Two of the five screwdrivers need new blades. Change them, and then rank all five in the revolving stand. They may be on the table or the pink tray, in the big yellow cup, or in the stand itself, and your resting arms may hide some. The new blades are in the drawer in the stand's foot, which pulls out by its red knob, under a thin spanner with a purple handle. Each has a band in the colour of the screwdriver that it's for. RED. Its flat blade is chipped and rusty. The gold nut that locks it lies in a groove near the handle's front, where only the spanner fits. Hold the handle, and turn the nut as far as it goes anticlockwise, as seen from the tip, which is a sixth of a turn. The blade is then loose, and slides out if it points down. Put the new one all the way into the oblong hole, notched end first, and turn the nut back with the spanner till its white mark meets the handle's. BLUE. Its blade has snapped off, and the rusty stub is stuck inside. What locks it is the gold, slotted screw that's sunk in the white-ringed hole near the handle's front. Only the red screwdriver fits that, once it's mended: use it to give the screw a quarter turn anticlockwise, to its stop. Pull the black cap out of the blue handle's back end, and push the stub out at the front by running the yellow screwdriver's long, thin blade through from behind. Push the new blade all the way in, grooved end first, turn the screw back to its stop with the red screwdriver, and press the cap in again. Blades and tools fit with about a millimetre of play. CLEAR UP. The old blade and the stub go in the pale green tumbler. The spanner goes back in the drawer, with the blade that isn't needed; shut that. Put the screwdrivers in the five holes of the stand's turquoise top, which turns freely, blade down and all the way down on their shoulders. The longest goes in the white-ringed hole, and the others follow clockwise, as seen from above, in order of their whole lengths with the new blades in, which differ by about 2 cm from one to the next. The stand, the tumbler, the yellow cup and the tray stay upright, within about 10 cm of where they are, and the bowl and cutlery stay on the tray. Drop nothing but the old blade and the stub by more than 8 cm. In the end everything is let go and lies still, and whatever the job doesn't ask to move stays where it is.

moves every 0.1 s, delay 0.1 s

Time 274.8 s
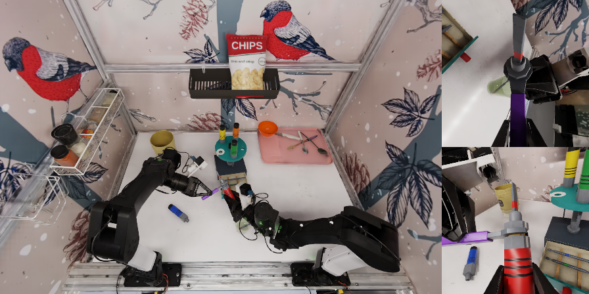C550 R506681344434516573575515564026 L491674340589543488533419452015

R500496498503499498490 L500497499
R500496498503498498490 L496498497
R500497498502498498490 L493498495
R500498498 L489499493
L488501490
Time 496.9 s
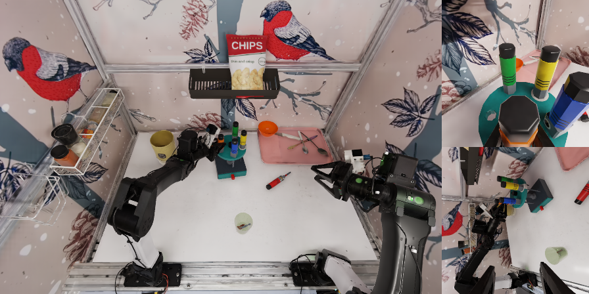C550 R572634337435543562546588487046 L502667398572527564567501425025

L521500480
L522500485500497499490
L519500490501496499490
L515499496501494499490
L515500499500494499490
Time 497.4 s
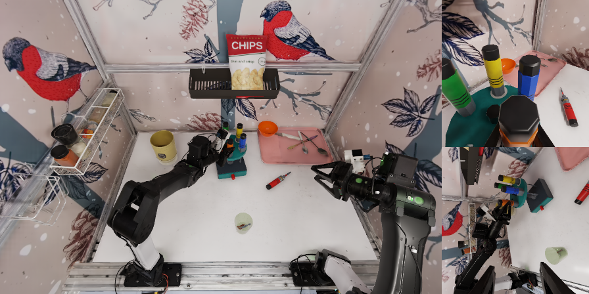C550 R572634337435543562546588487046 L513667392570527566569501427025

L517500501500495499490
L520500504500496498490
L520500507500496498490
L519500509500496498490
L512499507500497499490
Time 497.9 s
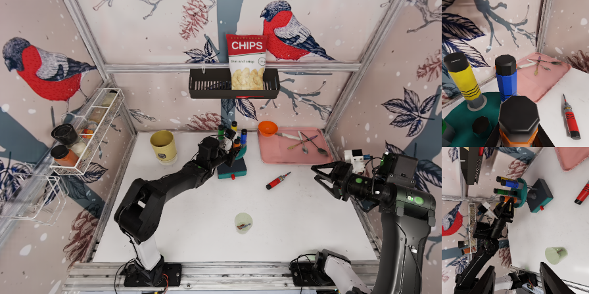C550 R572634337435543562546588487046 L519667393566527570572501431025

L510499508500497499490
L508499508
L509499509500497499490
L506501506
L504502505
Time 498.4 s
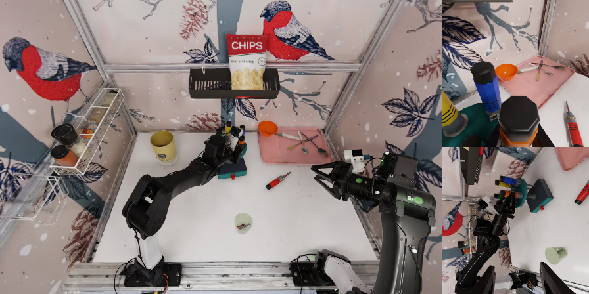C550 R572634337435543562546588487046 L524666397565525572574501433025

L503502506
L503502508499498500490
L504502509
L503502508
L502502505
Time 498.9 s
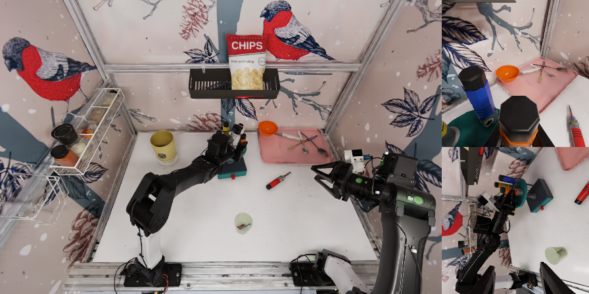C550 R572634337435543562546588487046 L525666400563525573575501434025

L500503502
L499503501
L499503501
L499503501
L499503501
L499502500
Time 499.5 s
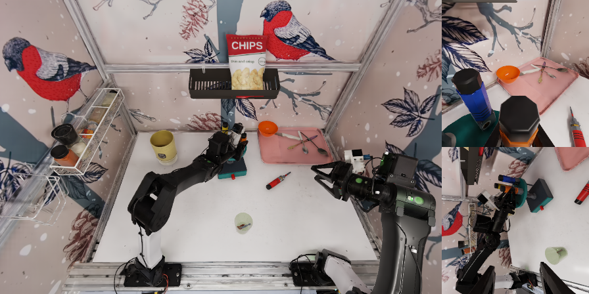C550 R572634337435543562546588487046 L526666400563525573576501434025

L499502500
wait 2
L500496500
L500491500
L500481500
L500471499
R489505508503501495500 L499464498
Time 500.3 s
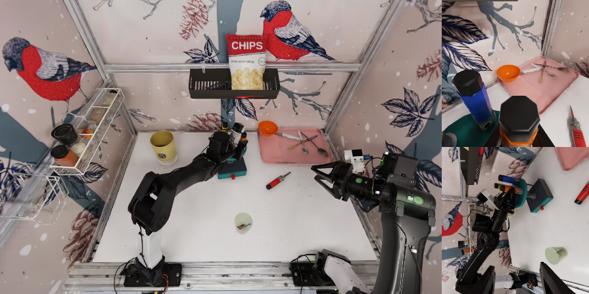C550 R572634337435543562546588487046 L526664401563527573576500435025

R477509516506502490500 L498460497
R472510523509504487500 L497459495
R478504533513511486500 L496459494
R484502544514516486500 L495459493
R486503545514517487500 L495461492
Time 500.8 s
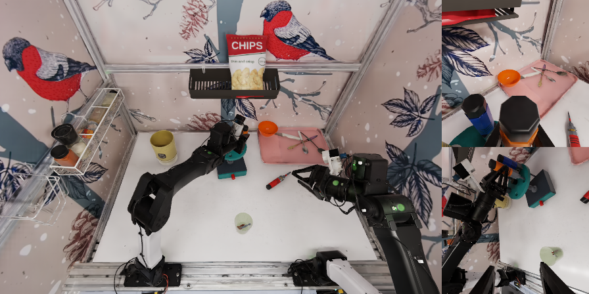C550 R557640339436550559560580498046 L527656402562528573576500435025

R486503547515518487500 L485464484
R484503546515517487500 L475468476502499499490
R483501542516515488500 L470471472
R482500541516515488500 L465477469
R481502540516514488500 L461485471
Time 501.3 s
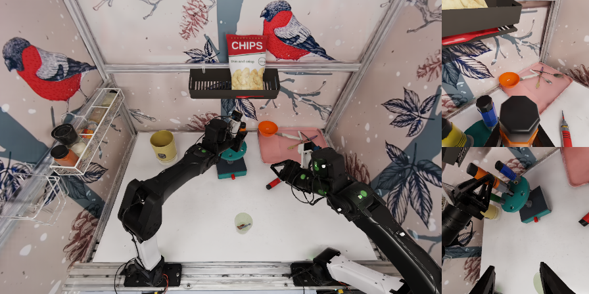C550 R545648351451554568575566501046 L521647395562527573576500435025

R481498537516512488500 L458493472
R479499538516512487500 L457494477501500500490
R477499537517511487500 L456494481501500500490
R477496535517510488500 L457495486
R477491535518509489500 L456498492502500500490
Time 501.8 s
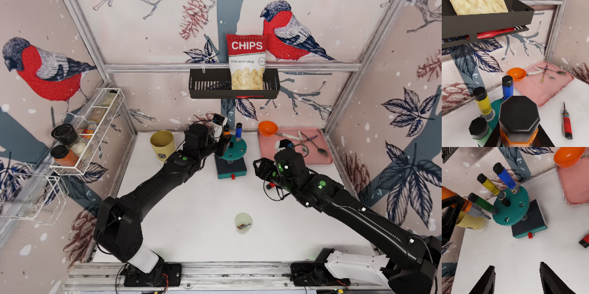C550 R533655361466555577587549504046 L503646389559527576580499439025

R476488535518509489500 L457500496502500501490
R474486534518508489500 L459501499
R472487533518508489500 L460500500503501501490
R472489533517508489500 L460500499503501501490
R473490532517508489500 L462499498503501501490
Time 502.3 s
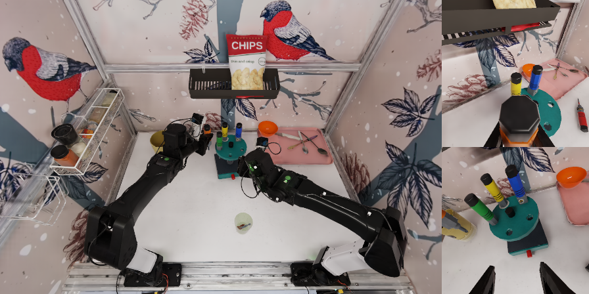C550 R521660371478549585595531506046 L485648393554529579583498445025

R473490532517508489500 L462496499504502501490
R473491531517508489500 L462496499504502501490
R473491530516507489500 L463497499504502501490
R471492529516507488500 L478497496504503501490
R473492528515507489500 L493496493504504501490
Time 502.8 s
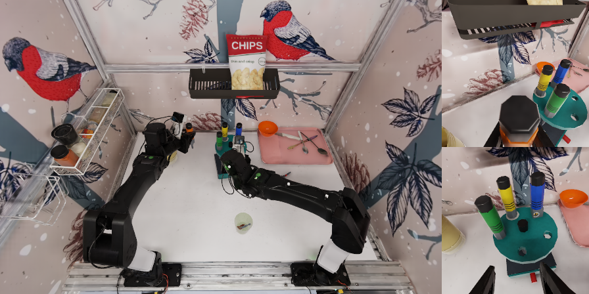C550 R509664382489540591599512507046 L467649397549528582586498449025

R475491525514507490500 L502496491503505501490
R482491520512507493500 L504496491503505501490
R490490519510506495500 L503495492503504501490
R495490518508506498500 L503496492503504501490
R497490518507505499500 L502495493503503501490
